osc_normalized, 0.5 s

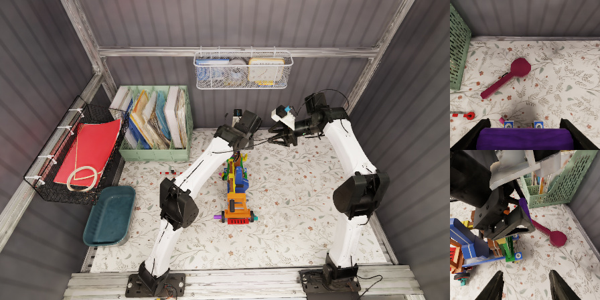R 446 -125 288, 17 84 -51, 98 -20 0, 46. L 471 5 238, 68 -1 -73, -2 -100 -1, 71. Camera -107 67 894, 63 -1 -78, -2 -100 0

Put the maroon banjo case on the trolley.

[0.000, 0.000, 0.000, 0.000, 0.000, 0.000, -0.04, -0.002, 0.000, 0.002, -0.015, -0.001, 0.014, -0.99]
